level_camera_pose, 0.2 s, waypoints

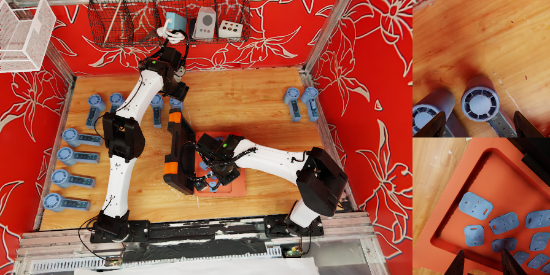R 55 830 281, -4 100 3, -57 -5 82, 41. L -130 781 618, 8 94 34, 92 6 -38, 77. Camera 888, 0 88 47, 100 0 0
R514707320496600503443495582041 L468695404508594534592506462077

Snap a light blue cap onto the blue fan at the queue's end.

R516708318500600501441499580039
